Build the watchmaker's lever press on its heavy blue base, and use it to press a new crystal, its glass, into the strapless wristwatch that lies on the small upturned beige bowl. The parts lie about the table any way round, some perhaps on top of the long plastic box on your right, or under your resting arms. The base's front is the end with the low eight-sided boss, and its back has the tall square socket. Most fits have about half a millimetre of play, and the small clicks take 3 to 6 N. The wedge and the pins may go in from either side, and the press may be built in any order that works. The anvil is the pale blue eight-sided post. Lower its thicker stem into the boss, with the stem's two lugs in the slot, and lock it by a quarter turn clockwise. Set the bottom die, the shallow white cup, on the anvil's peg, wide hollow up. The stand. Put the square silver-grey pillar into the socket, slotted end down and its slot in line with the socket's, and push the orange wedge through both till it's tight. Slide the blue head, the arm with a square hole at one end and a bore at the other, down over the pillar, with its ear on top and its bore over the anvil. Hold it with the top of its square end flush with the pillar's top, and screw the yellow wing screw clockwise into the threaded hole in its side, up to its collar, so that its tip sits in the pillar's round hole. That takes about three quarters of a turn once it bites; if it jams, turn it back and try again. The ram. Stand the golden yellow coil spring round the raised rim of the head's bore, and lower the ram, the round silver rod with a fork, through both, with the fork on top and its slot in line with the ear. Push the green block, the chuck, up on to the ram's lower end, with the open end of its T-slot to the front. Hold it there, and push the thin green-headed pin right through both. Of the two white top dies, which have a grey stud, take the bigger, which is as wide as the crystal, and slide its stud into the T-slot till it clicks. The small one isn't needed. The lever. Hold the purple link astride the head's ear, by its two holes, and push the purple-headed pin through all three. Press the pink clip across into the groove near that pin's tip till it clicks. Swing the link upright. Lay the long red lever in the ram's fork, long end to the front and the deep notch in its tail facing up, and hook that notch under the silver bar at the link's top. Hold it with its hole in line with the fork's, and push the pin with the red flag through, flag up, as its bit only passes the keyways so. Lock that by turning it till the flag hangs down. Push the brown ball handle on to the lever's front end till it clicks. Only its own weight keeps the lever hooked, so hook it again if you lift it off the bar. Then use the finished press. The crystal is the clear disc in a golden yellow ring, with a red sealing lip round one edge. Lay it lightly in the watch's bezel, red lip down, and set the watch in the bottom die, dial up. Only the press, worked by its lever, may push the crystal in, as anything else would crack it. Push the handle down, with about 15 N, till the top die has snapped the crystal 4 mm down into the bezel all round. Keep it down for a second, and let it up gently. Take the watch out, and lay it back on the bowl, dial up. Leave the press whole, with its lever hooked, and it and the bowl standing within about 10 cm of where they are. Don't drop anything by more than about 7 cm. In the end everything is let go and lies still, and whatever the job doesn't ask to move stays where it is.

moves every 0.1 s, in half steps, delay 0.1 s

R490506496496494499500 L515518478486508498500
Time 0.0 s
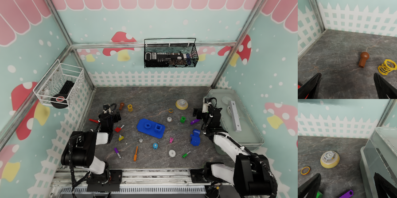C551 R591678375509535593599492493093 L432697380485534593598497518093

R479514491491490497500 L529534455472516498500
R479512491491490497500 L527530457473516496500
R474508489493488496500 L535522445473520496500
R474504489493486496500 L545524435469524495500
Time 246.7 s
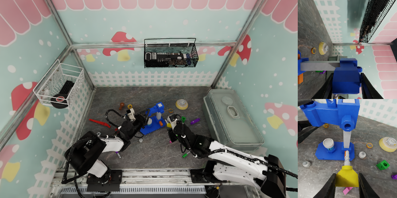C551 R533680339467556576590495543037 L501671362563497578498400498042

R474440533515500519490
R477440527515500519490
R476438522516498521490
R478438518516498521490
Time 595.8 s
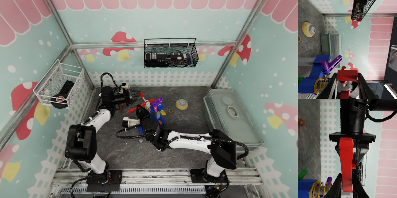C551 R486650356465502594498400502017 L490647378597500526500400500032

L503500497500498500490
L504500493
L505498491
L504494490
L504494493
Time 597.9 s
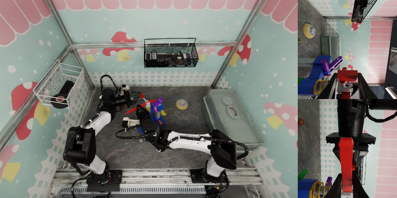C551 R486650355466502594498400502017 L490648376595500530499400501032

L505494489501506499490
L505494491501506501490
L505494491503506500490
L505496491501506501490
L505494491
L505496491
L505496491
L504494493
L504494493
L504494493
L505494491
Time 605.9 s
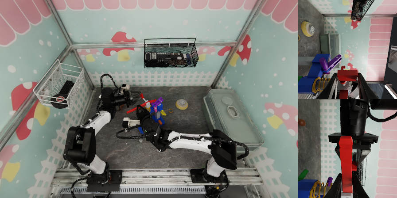C551 R486650356465502594498400502017 L490647376596499527499400500032

L506500497
hold
hold
hold
hold
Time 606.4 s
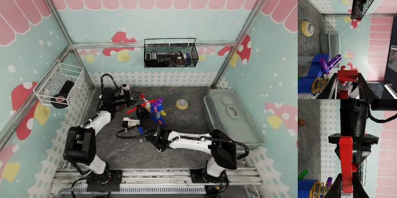C551 R486650356465503594497400502017 L491646375596499527499400500032

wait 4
L501500499
L501500496
L501500496500502500490
L503500497
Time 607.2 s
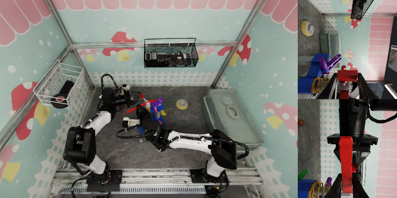C551 R486650356465503594498400502017 L491646375596499527499400500032

L503500497
L504500496
L504500496500504500490
L504500496
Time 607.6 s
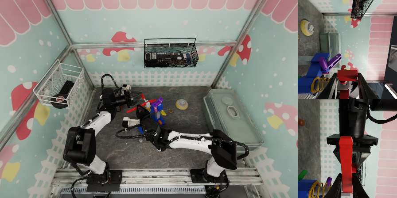C551 R486650356465503594498400502017 L492646374596499526499400500032

L504500496
L504500496
L506500494
L504500493
L504500493500504500490
L504500493
L507500493
L507500493500506500490
L507500493
L508500491500506500490
L508500491500506500490
L507500490500506500490
L508500491500506500490
L508500491500506500490
L507500490
L504500493
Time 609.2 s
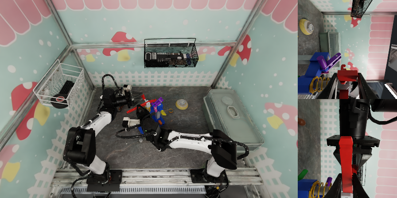C551 R486650356466503594497400502017 L493646374597499525499400500032

L501500496
L501500496
L501500496
L501500496
L501500496
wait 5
L501500496
L503500494
L504502493
L505500491
L504502490
L505502489
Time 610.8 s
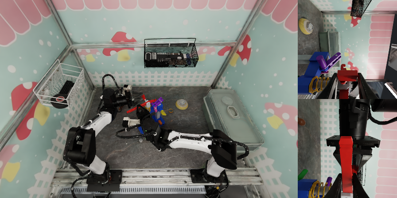C551 R486650356466503594497400502017 L493646373597499525499400500032

L507502487499504501490
L507502487
L508502486
L510502484
L510502484
L511502483
L511502483
L511502483499506501490
L511502483499506501490
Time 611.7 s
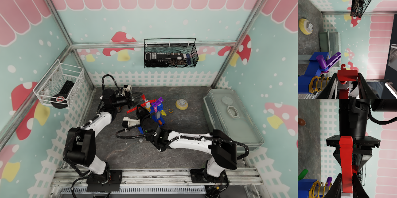C551 R486650356466503594497400502017 L493646373597499525499400499032

L511502483499506501490
L510502484499506501490
L511502486500506500490
L511502486500508500490
L511502486499508499490
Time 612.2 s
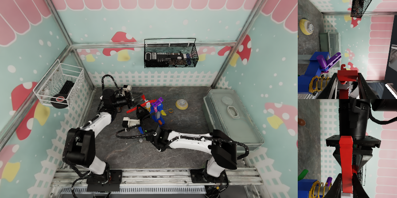C551 R486650356466503594497400502017 L493646373596499526499400500032

L511502486499508499490
L511502486499508499490
L511502486500508500490
L511502486500508500490
L511502486500508500490
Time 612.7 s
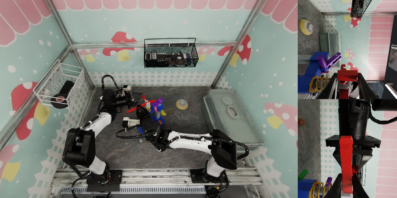C551 R486650356466503594498400502017 L493646373596499527499400500032

L511502486500508500490
L511502486500508500490
L508502488500510500490
L507502493500510500490
L506502494500510500490
L504502498500512500490
L503502500500512500490
L502502504500514500490
L499502507500514500490
L497502509500514500490
L497502509500510500490
L496502507499508499490
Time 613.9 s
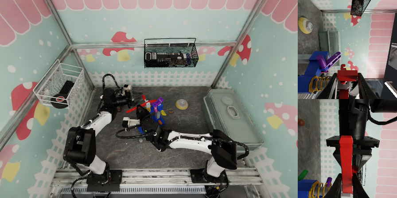C551 R486650356465503594498400502017 L493646373597499524499400499032

L496502507499506499490
L496502507497506500490
L496502507499506501490
L496502507
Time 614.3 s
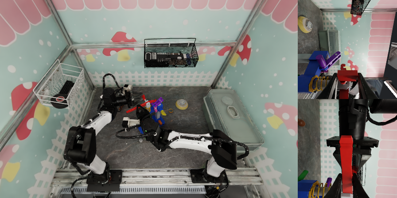C551 R486650356465502594498400502017 L493646373598499522499400500032

L496502507
L497502506
L496502504
R504502501 L496502504
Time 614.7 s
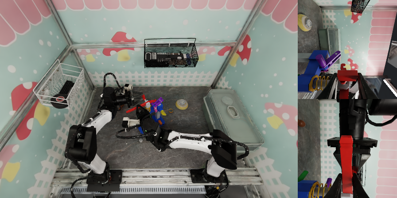C551 R486650356465502593498400502017 L493646373598499519499400500032

L496502504
L496502504
L496502504
R503502500 L496502504
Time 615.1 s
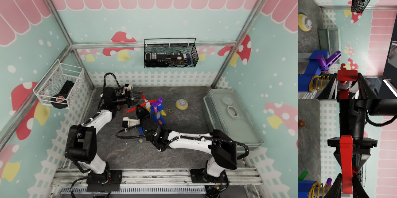C551 R486650356464502593498400502017 L493646373598499519499400500032

L497502503
R503502500 L497502503
R504502501 L497502503
L497502503
L497502503
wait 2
L501502501
hold
L501502499
hold
L501502499
L501502496
L501502496
L503502494
L504502493499500499490
L504502493
L505502491
L504502490
L504502490
L505502491
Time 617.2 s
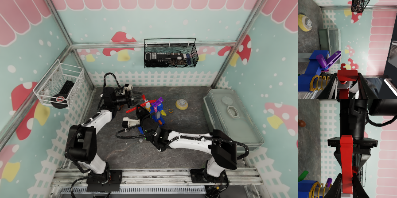C551 R486650356464503593498400502017 L493646373598499519500400499032

L505500491
L505500491
L505502491
L505502491
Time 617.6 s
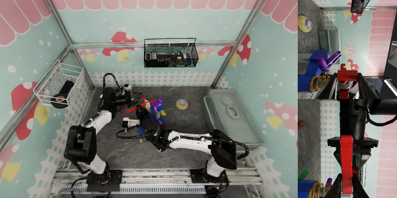C551 R486650356464503593498400502017 L493646373598499520499400499032

L507500493
L507500493
L506500494
L504500493
L504500493
L504500493
L504500493
L504500493
L503500494
L503500494
L503500494
L503500494
L503500494
L503500494
R500498500497498503490 L503500494
R499496499496498504490 L503500494
R500494500495498509490 L503500494
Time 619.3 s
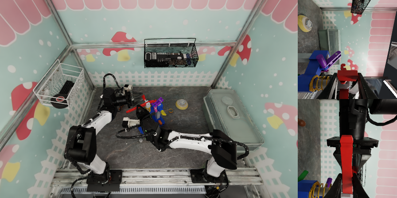C551 R486650356465503594498400502017 L493646373598499521499400500032

R500494500493498510490 L503500494
R497492500492498512490 L501500496
R497492500490498513490
R496492502490498513490
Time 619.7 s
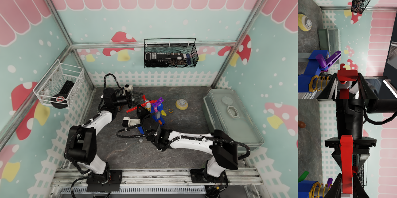C551 R486649355465503594501400504017 L494646373598499520499400501032

R496492502490498513490 L494500500
R496492502490500513490 L496500502
R496492502489500514490 L497500500
R496494502492500512490 L496500499
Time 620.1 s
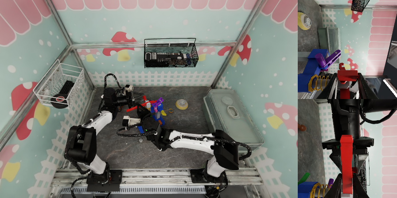C551 R486648355464504593507400506017 L494646372598499519499400501032

R496494502495500509490 L497500497
R496496502494500506490 L498500496
R496498502 L500500494
R496498502 L500500494
